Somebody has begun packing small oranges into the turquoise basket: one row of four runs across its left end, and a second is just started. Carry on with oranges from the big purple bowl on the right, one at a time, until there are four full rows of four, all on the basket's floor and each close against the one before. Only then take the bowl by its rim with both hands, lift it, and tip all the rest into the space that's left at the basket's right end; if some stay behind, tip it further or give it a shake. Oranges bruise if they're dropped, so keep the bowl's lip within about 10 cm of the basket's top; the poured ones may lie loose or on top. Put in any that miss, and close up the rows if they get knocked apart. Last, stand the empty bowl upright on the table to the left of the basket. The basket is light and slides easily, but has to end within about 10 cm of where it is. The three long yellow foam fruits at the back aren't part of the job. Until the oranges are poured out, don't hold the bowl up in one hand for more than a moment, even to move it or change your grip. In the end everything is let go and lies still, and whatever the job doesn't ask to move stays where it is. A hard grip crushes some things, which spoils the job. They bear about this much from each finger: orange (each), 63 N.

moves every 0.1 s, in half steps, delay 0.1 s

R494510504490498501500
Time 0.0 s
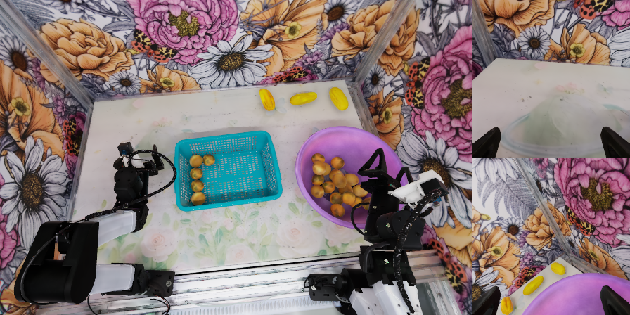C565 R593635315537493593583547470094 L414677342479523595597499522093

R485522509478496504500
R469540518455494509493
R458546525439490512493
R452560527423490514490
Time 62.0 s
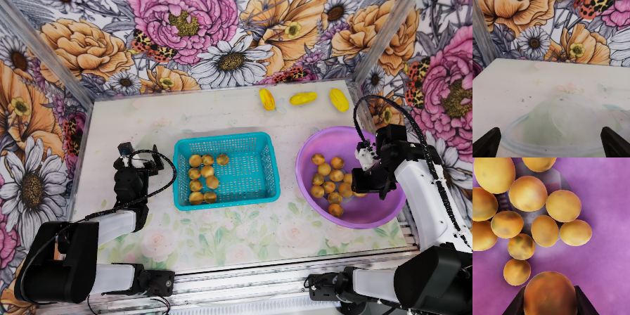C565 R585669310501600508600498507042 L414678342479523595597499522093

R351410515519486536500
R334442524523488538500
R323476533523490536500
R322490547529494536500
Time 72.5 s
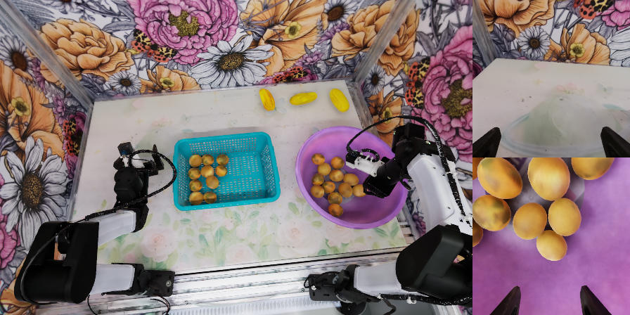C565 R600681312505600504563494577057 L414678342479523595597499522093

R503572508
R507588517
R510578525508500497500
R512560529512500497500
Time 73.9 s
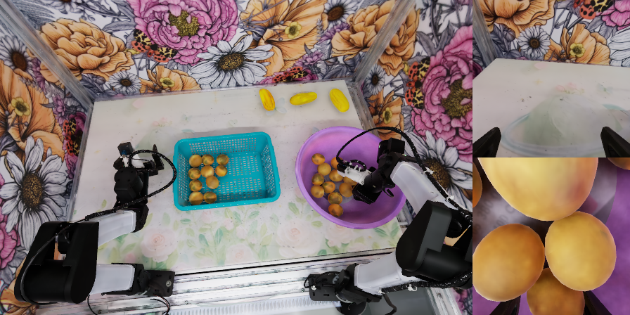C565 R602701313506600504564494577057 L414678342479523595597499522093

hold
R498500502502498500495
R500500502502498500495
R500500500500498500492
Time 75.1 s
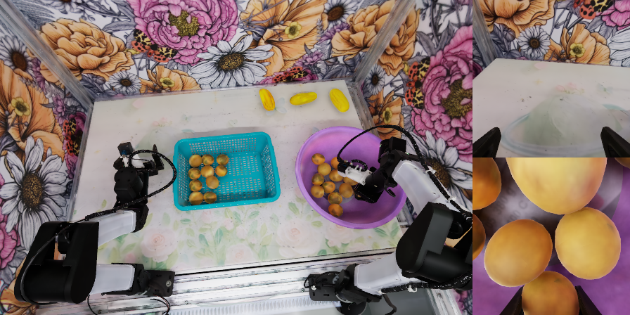C565 R600694312504600501563497577045 L414678342479523595597499522093

R427318511510508505500
R402336501504510506500
R386352492499514508500
R364392490499516510500
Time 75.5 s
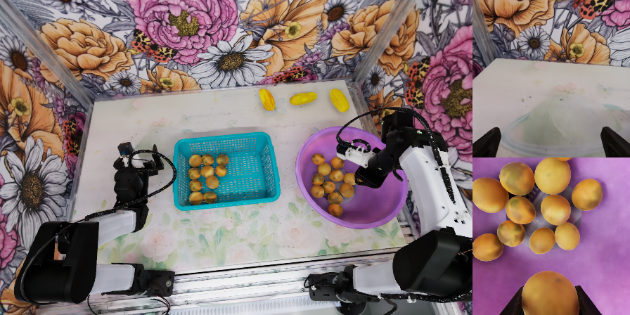C565 R586669317502600506562494578045 L414678342479523595597499522093

R350422491499520510500
R340462496499522510500
R337482506503522510500
R338498518505524510500
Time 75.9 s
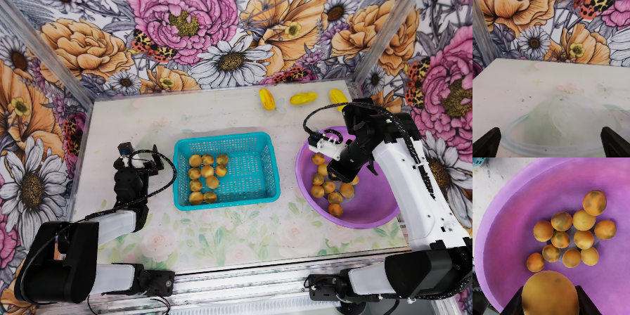C565 R560662314497600504563499578045 L414678342479523595597499522093

R338502528507526509500
R333498538511526511500
R329496542515526513500
R329498540515526513500
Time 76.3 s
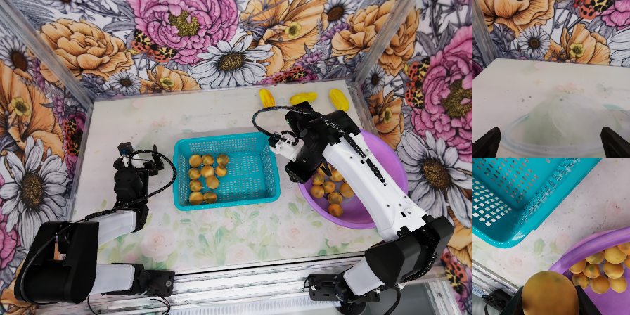C565 R533665315496600501566502575045 L414678342479523595597499522093

R327498540515524515500
R331514538513522515500
R335528534513520513500
R357542530511518511500
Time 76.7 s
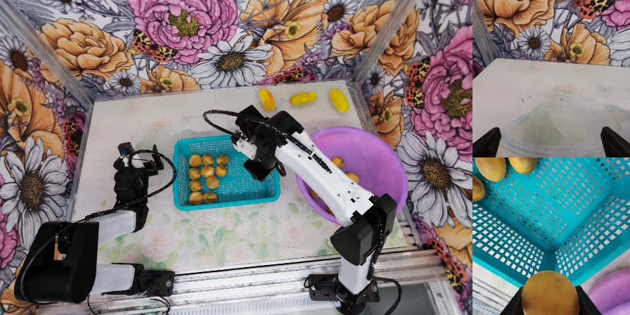C565 R507670317494600502569502572045 L414678342479523595597499522093

R375548531511516511500
R414530530513514511500
R442510532515512511500
R460490531515510511500
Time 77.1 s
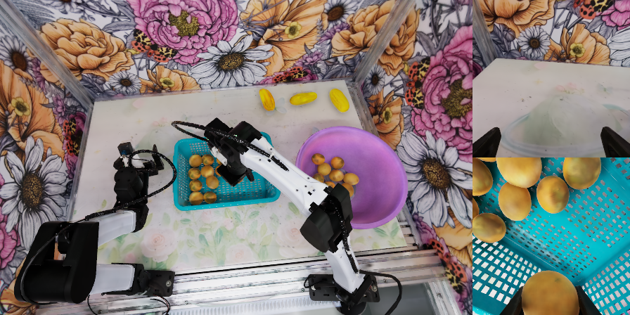C565 R494681317495600501572503569045 L414678342479523595597499522093

R464482529515508511500
R468482528515506509500
R472484522513504509500
R476482520513502509500
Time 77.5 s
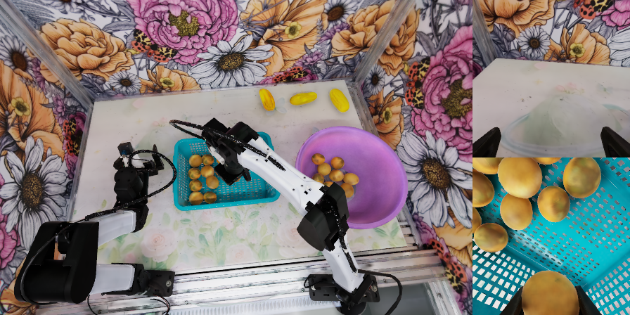C565 R492681319494600502573503568045 L414678342479523595597499522093

R476480522513502509500
R476482522514502507500
R478482520514502507500
R479484518512502507500
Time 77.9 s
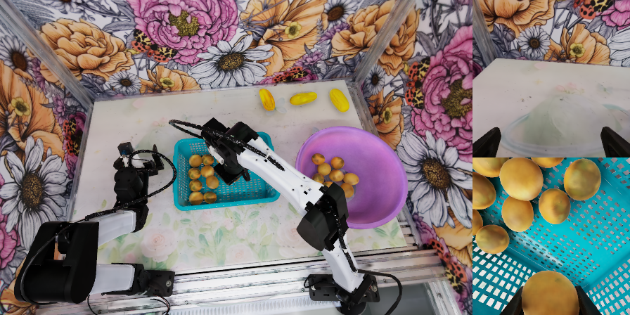C565 R491680320492600504573503568045 L414678342479523595597499522093

R487490513508502505500
R493492510506502502500
R498496506
hold
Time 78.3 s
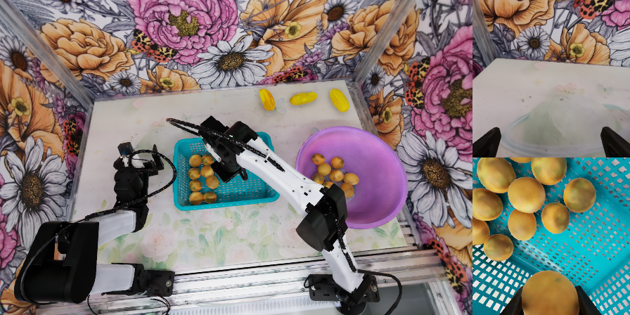C565 R489679321490599508574502567045 L414678342479523595597499522093

hold
hold
hold
R500522496
R500544494
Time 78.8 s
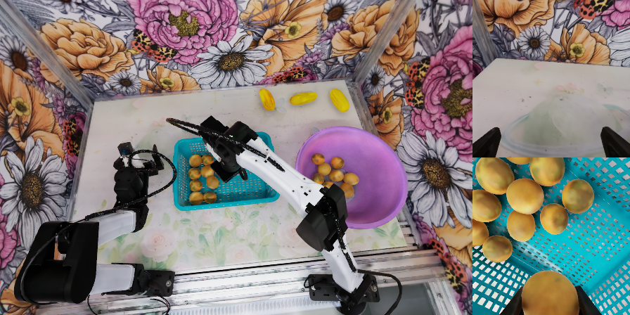C565 R489679321490599508574502567045 L414678342479523595597499522093

R499576492
R497584492
R488562501504498506500
R481542509505498508500
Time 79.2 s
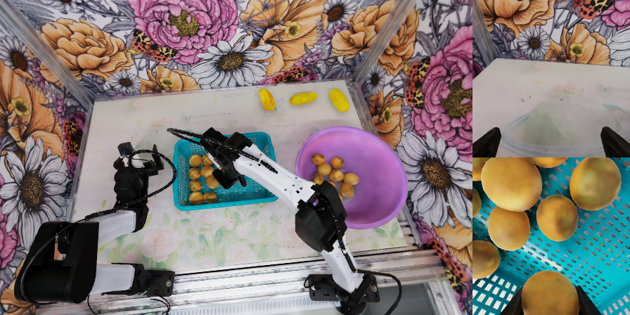C565 R490694319493600505574502567045 L414678342479523595597499522093

R483526511505500508500
R488528505
R496536498
R498540494
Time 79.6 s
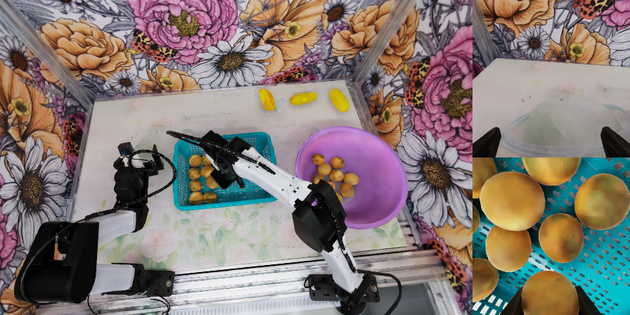C565 R487696322489599509574502568045 L414678342479523595597499522093

R501536492
R505528492
R505520490
R507516490
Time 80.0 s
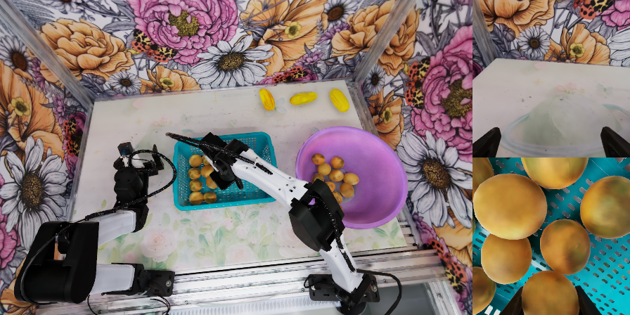C565 R486698322489599509574502568045 L414678342479523595597499522093

R507516490
R507516490
R507514492
R504510494
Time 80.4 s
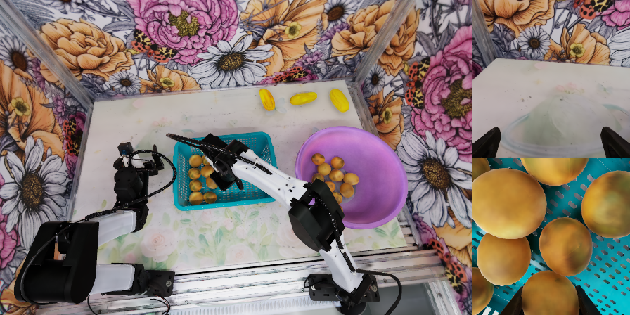C565 R487699321490599508574502568045 L414678342479523595597499522093

R502506496
R502504498
hold
hold
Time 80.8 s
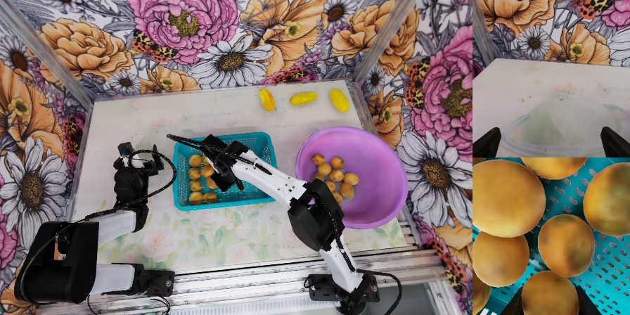C565 R487700321490599508574502568045 L414678342479523595597499522093

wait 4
R500500500500500500516
R500498500500500500516
R500500500500500500510
hold
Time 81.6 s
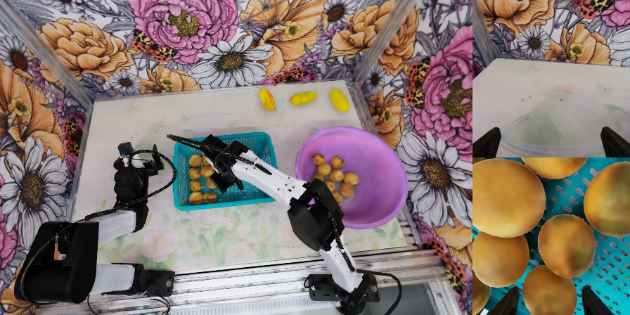C565 R487700321490599508574502568060 L414678342479523595597499522093

R502474498
R504446496
R516398495
R524350498
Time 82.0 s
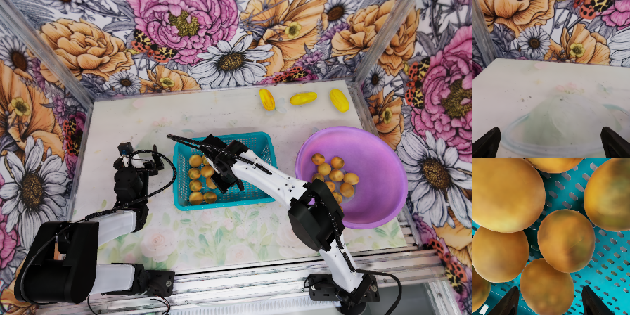C565 R487697320491599507574502568060 L414678342479523595597499522093

R565328495502506502500
R601322487500514502500
R653350485496526500500
R677382487496536500500
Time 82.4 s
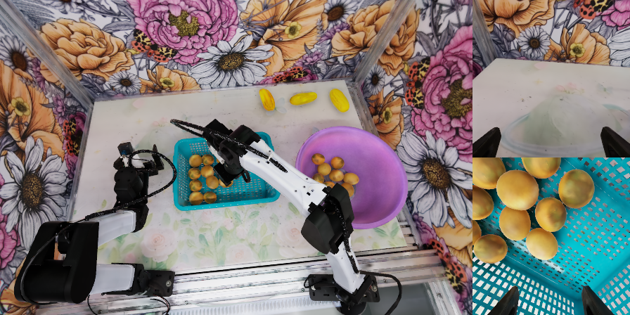C565 R497676321490599507578503562060 L414678342479523595597499522093

R688424482492540499500
R686450477490542499500
R678460479492542501500
R674458483494542502500
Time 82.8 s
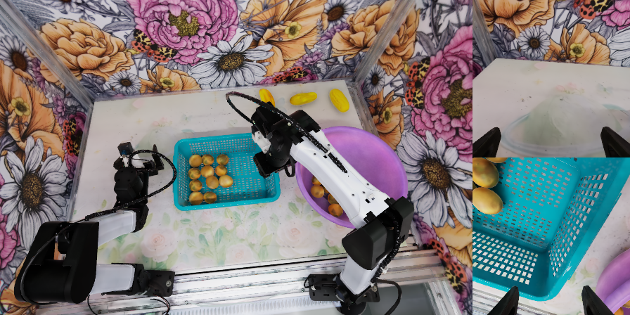C565 R528668320493600504591505541060 L414678342479523595597499522093

R672460482496540504500
R672466480496538502500
R670490472494538502500
R665510468494536502500
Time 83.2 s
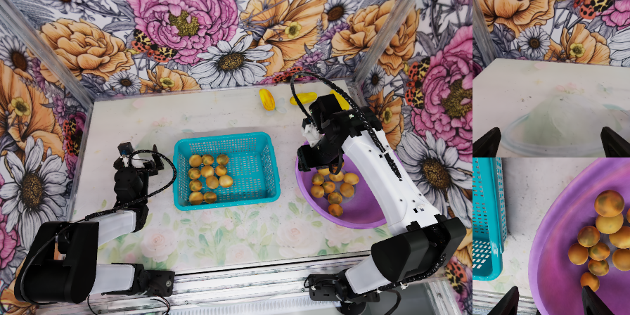C565 R557665321493600504599507514060 L414678342479523595597499522093

R653538465494534502500
R644556472496534502500
R618560480500528502500
R597558491506522500500
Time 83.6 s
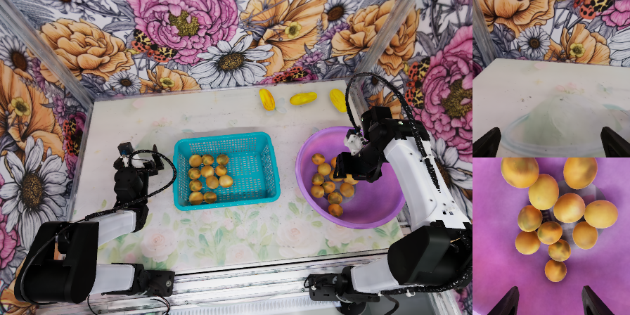C565 R583675315492600497599507489060 L414678342479523595597499522093

R562540499508512501500
R540526503508506499500
R520508507506500498500
R510502505
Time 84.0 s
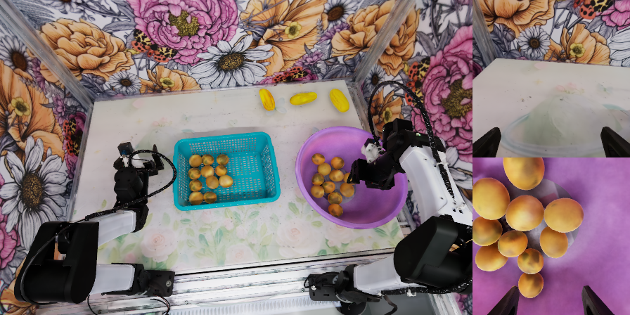C565 R591681314492600500598507481060 L414678342479523595597499522093

R506498500
R504498496
R504498494
R504498494
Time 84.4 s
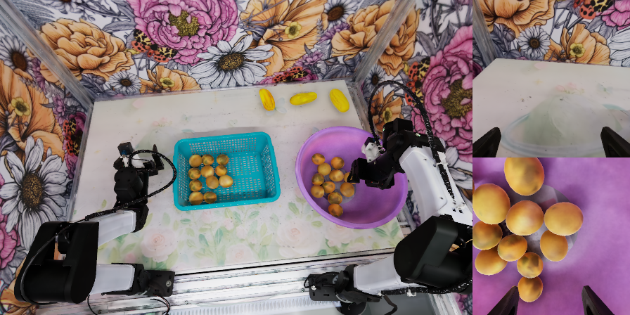C565 R591681315493600501598507482060 L414678342479523595597499522093

R502498494
R500498496
R500498496
R500498496
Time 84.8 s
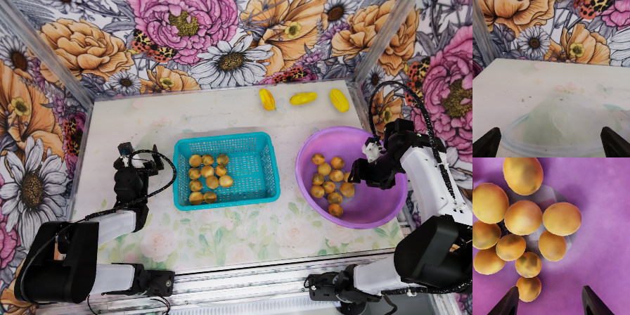C565 R592681315493600501598507483060 L414678342479523595597499522093

R500498496
hold
hold
hold
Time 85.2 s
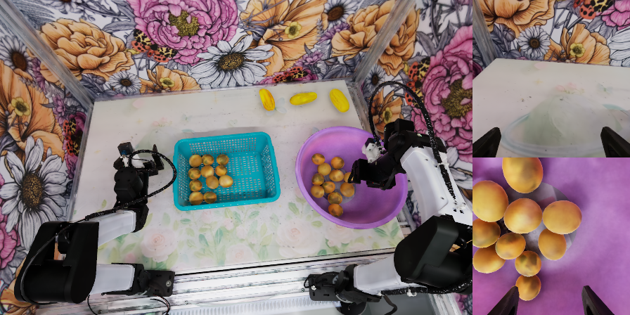C565 R592681314492600500598507483060 L414678342479523595597499522093

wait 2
R500522504
R501544508
R499576510
R499598514
R499592518
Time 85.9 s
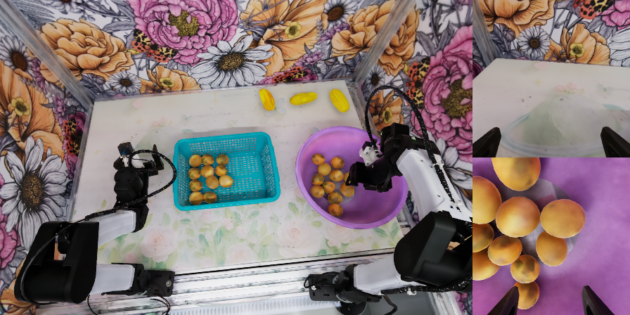C565 R592690313492600497598508483060 L414678342479523595597499522093

R498576522508502499500
R500554524510502499500
R498544522510502499500
R497532518506502498500
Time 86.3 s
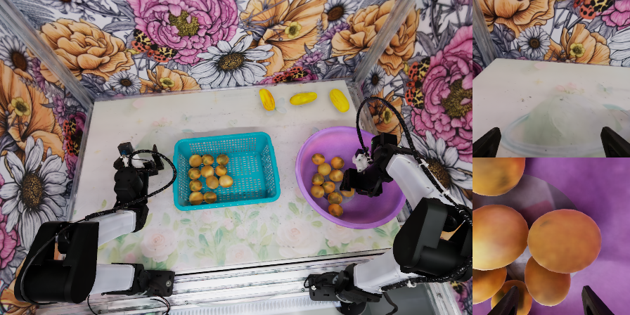C565 R592699314492600499598508483060 L414678342479523595597499522093

R497522512
R495514510
R496510506
R494510502
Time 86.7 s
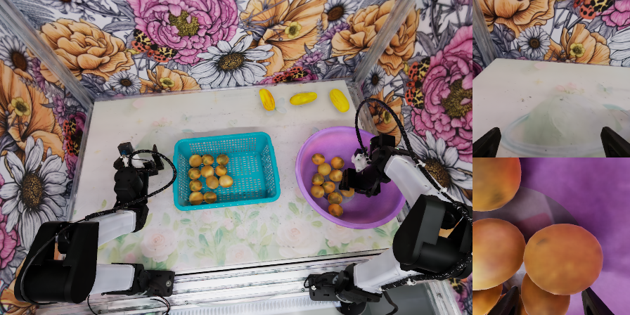C565 R592701315493600501598507483060 L414678342479523595597499522093

R494510502
R494510500
R494508502
R498504500
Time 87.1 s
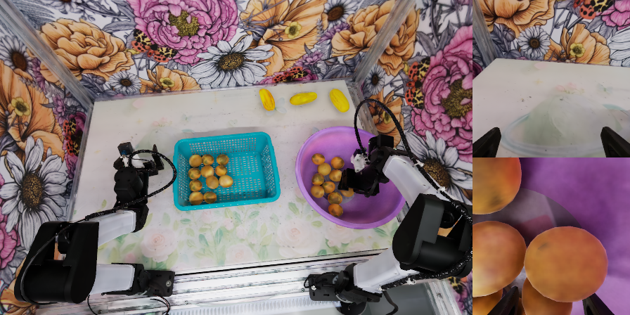C565 R592702315493600500598507482060 L414678342479523595597499522093

hold
hold
hold
R500498500500500502495
R500498500500500500495
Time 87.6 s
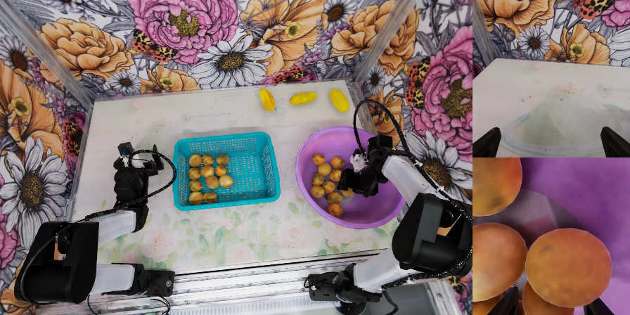C565 R591702315493600501598507482058 L414678342479523595597499522093

R500498500500500500492
R500498500500500500492
R500498500500500500492
R500498500500500500492
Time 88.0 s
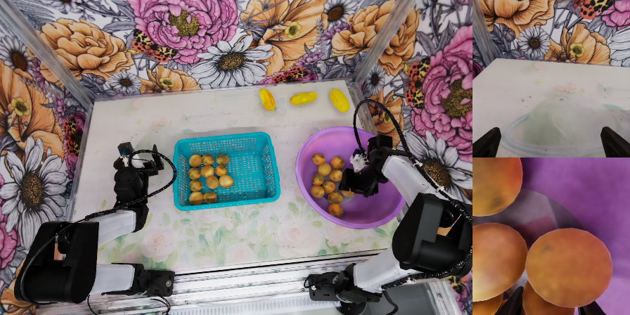C565 R591702315492600501598508482047 L414678342479523595597499522093

R502470498500500500492
R504444498500500500492
R492392497500492504492
R482348503502484506495
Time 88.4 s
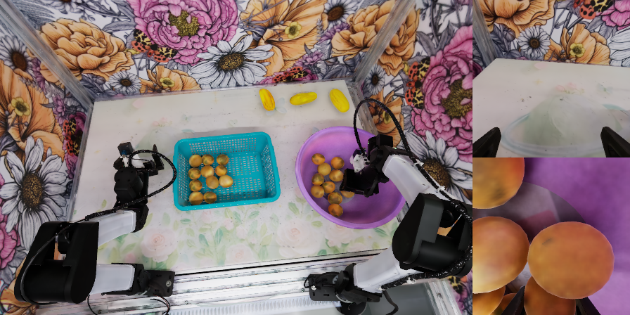C565 R591699315491600497598508482043 L414678342479523595597499522093

R460314501505472510495
R439304488503464514506
R398328471499454520500
R369352458494450524500
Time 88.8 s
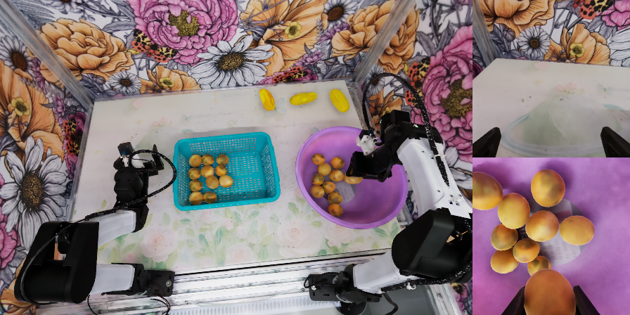C565 R585672320488599502599512496043 L414678342479523595597499522093

R337404450488450525500
R323442451484454525500
R319476457482458523500
R320492469484466521500
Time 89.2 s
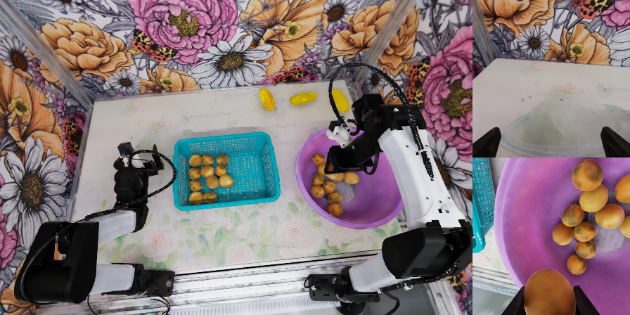C565 R557662314479597491594523524043 L414678342479523595597499522093

R321502483488470521500
R320504487490472521500
R320502493494472524500
R318502497496472526500
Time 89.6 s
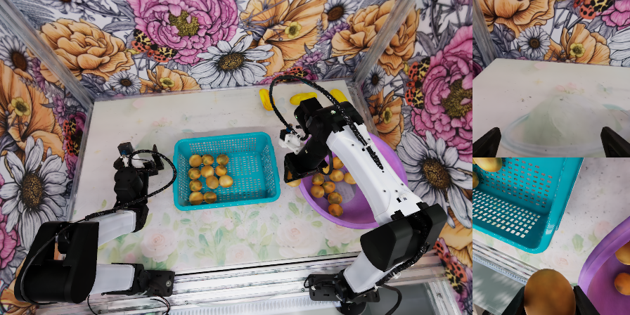C565 R528665310475594478586532541043 L414678342479523595597499522093

R320516497496474524500
R322528495495476520500
R346544495489488511500
R368554496488496503500
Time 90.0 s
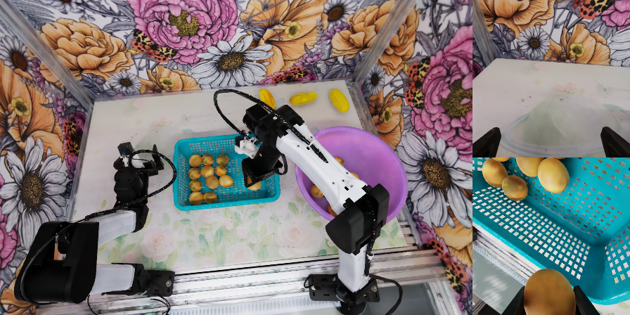C565 R500672309473592471576539552043 L414678342479523595597499522093

R414538500488504499500
R446520500492506499500
R472498498494506502500
R482486495496504504500
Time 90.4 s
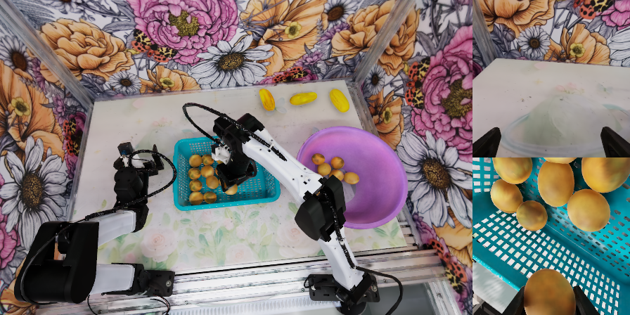C565 R489680309476591467577539550043 L414678342479523595597499522093

R488484495
R491488491
R491490491
R491490491
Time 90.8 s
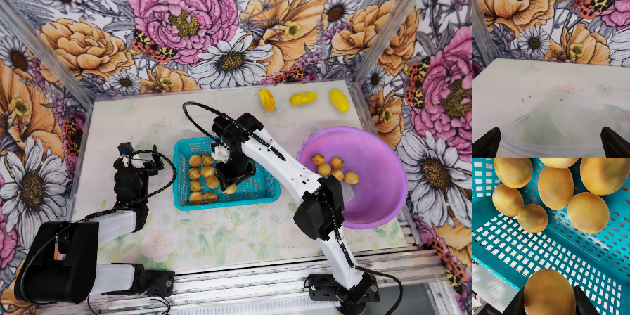C565 R489680309475591467578539549043 L414678342479523595597499522093

R491490491
R491488491
R492490493
R494492496
R498496498
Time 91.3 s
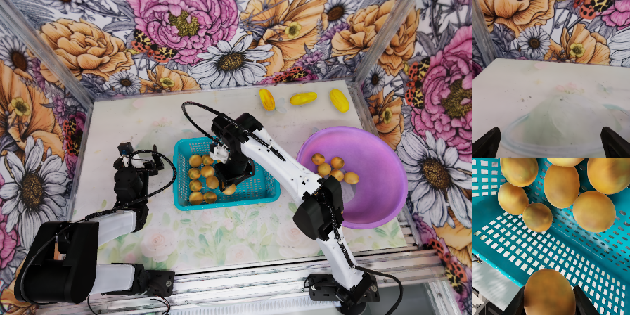C565 R488679308474590466577541549043 L414678342479523595597499522093

hold
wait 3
R496520506
R491542509
R485572509
